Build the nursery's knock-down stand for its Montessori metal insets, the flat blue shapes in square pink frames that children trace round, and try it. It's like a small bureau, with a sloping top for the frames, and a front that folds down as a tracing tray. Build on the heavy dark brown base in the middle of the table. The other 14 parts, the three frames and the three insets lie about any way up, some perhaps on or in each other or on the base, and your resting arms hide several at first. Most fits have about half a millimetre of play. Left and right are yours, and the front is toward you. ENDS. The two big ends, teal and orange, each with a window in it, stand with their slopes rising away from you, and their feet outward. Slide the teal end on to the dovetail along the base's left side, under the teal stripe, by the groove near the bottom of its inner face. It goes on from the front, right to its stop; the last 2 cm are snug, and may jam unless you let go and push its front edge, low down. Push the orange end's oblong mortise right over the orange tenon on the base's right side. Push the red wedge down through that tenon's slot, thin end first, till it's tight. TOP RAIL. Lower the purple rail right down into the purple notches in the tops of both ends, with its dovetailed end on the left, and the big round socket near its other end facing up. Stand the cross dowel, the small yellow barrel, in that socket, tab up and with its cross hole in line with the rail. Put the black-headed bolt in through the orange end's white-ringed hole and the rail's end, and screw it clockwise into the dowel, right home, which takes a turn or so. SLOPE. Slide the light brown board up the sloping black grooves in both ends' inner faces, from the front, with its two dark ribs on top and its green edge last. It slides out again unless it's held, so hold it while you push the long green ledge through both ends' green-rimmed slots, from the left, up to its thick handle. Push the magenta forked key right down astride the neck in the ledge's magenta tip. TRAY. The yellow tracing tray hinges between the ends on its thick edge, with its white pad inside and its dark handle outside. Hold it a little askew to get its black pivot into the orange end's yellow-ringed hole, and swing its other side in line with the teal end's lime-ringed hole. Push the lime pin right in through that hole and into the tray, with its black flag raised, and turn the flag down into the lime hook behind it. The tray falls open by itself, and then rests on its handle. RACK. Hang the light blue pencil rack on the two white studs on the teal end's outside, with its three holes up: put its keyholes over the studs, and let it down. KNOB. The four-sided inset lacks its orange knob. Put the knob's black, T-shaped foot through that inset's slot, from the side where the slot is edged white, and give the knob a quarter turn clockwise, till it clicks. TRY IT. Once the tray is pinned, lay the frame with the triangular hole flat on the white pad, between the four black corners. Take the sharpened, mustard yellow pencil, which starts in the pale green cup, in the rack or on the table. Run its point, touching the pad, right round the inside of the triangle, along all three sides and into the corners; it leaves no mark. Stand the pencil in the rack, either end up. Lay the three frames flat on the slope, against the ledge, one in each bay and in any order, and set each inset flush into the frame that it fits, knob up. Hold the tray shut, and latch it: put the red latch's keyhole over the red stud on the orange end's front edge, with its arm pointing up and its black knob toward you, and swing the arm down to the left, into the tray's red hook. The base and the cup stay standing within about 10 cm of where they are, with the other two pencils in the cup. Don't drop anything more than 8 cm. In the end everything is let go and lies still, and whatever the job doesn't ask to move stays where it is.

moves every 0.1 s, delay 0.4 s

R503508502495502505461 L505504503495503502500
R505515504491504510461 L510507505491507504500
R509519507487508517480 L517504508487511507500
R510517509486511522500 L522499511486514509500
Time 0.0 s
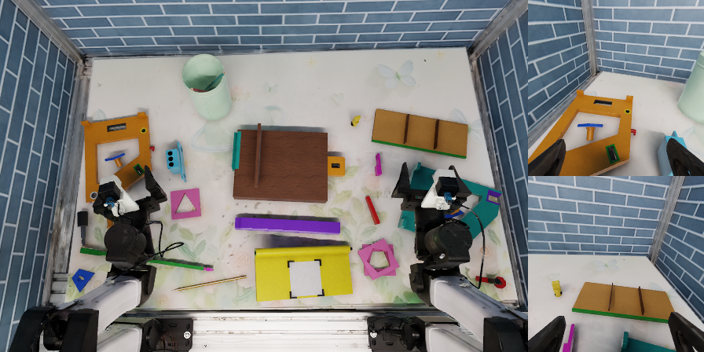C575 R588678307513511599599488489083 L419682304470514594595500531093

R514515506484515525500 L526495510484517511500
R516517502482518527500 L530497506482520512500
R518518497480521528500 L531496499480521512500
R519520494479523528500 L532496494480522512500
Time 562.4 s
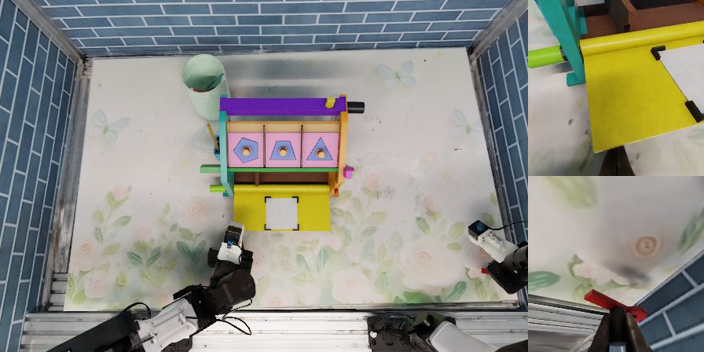C575 R630699253527596489583483553013 L482709274521554582596504473000

R462474545538518492490 L509465515
R459474543542516496490 L508468516
R457474542545514500490 L507470517501502499500
R454475539548512505490 L508471519
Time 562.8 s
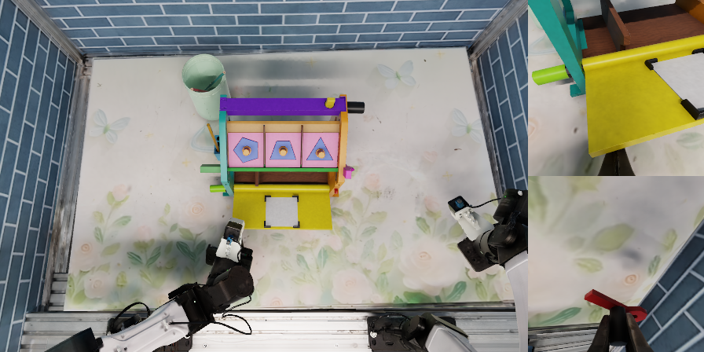C575 R617695265535594506584466542013 L483700276522553582596502472000

R451473539551509509490 L508472520502502499500
R449472535552507515490 L509474523502502499500
R447470533553505519490 L509475525502503499500
R447468530552506527490 L509478527502503498500
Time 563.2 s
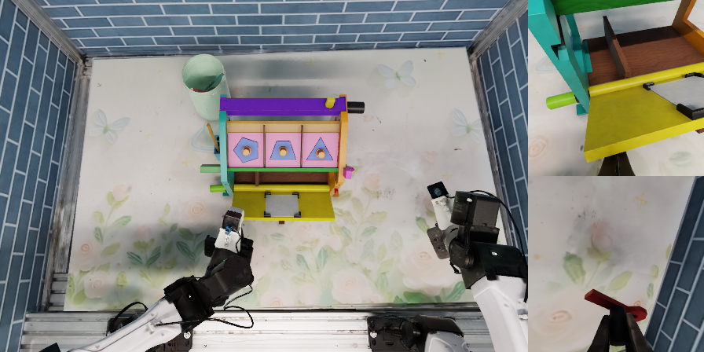C575 R598691276536584541586453521013 L484691281522552582596502473000

R446466528550506533490 L509480528502503498500
R446465525546508541490 L509486524
R446463522543509547490 L509488521501502499500
R447462518538510552490 L509490515
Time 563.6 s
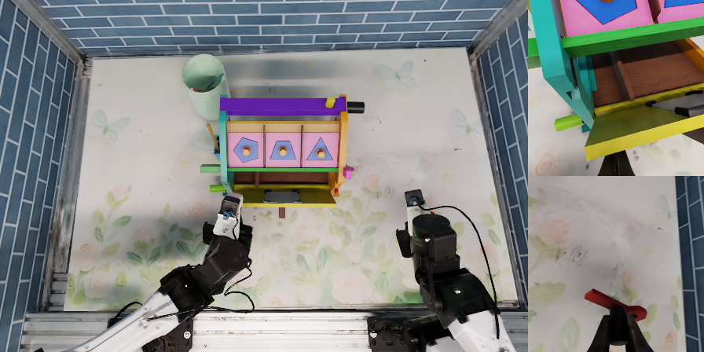C575 R582691280524568569591459509013 L484685288522551583596501473000

R448463515533510556490 L509491512
R451466511527510559490 L509492508
R453467508523509562490 L508493506
R457468503519508560490 L508493506
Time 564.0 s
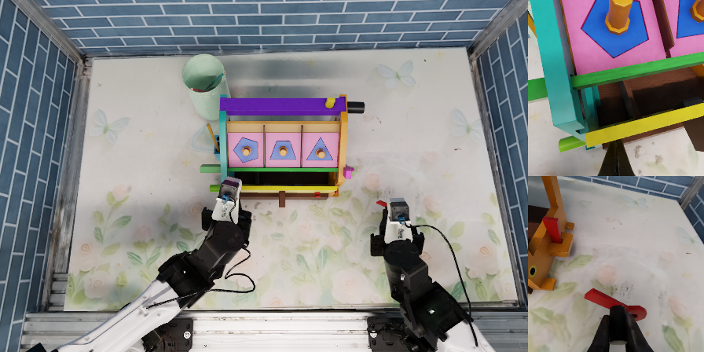C575 R564689283504548588600490501013 L484683294522551583596501474000

R461468500517507559490 L508493506
R468469499514506551490 L508493505
R476472499511504543490 L507494504
R486472505509504532490 L505496502
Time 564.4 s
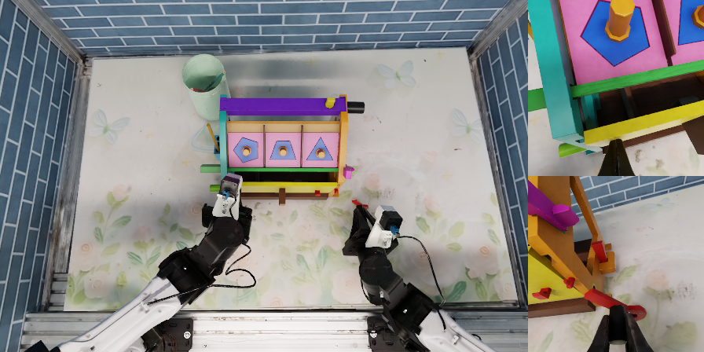C575 R547690283488534593593537499013 L484683295522552583596501473000

R493475511508504523490 L503498502
R496478513507503516490 L502498501
R496480513506502512490 L502498501
R495479512506501511490 L501498501
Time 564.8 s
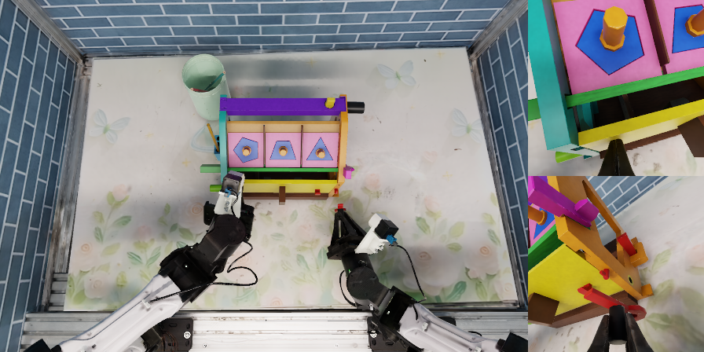C575 R540689282480527594579561499013 L485682295523551583596501472000

R494478511506501511490 L501498501
R493479509506500510490 L501498501
R492479507506500509490
R492480506506500509490
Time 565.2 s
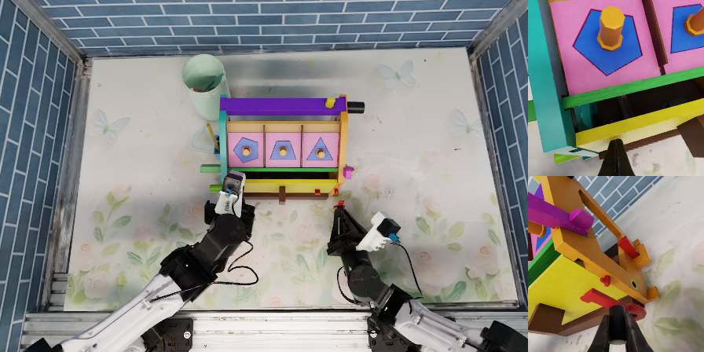C575 R541689284482525595576565497013 L485682296524551583596501472000

R493480505506500509490
R493480505505500509490
R493480505505500509490
R494481504505501508490
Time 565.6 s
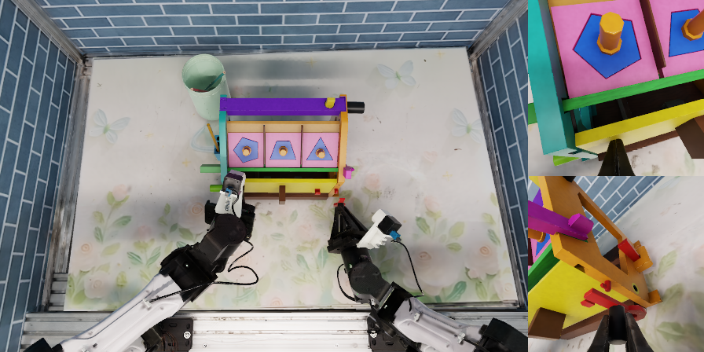C575 R541689285482525595575566498013 L486682296524550583596501472000

R496486503504501506490
R499492501502501504490
R501496501
R501498500
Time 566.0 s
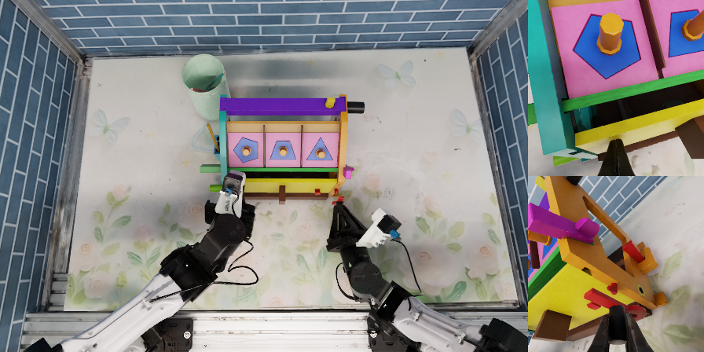C575 R539685286480521596571570500013 L486682296524550583596501472000

hold
R501502500
R502502500
R502502500
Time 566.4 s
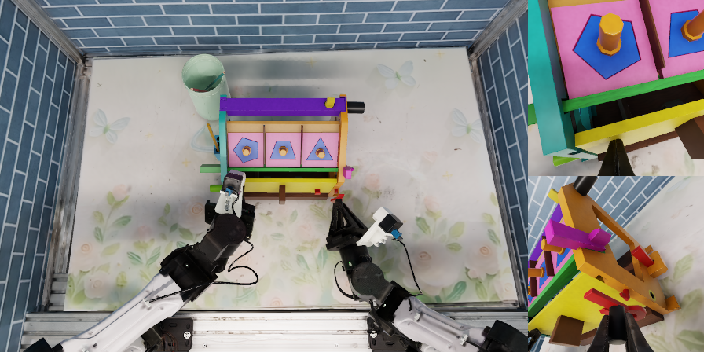C575 R539683287480518596569572501013 L486682296524550583596501472000

R501502500
R501502500
R500502500
R500502500
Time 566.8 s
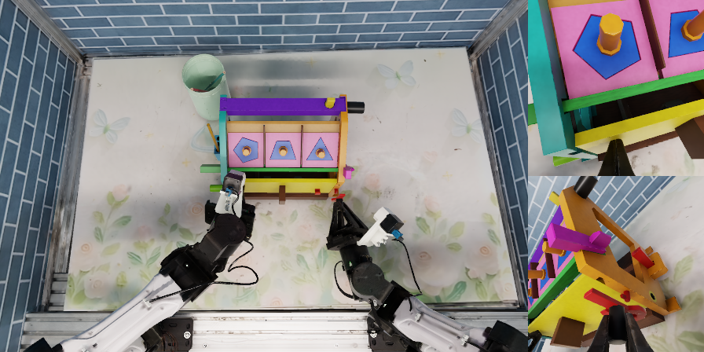C575 R539683287481518596569572500013 L486681296524550583596501472000

R500502499
hold
hold
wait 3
R498497504502500499490
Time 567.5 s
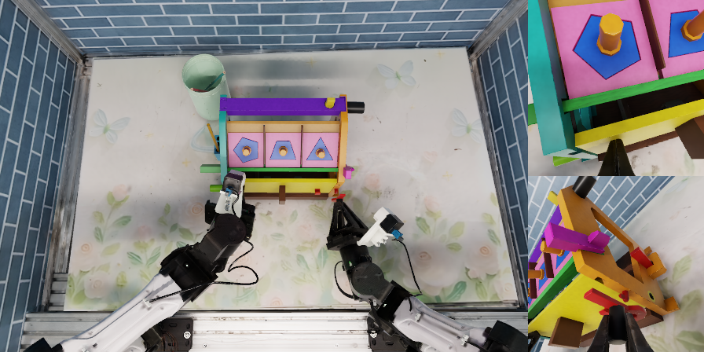C575 R539684287481519596569572500013 L486681296524550583596501472000

R496494508503500499490
R496494508
R497494506
R499495503
R498497501
R498498501
R498498501
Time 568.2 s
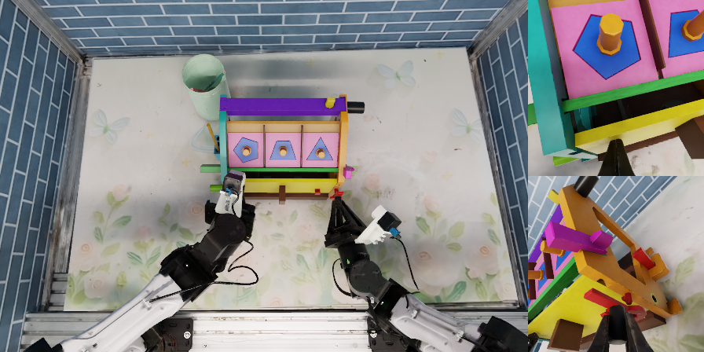C575 R539683288482518597570572500013 L486681296524550583596501472000

R498498501
R498499500
R498499500
hold
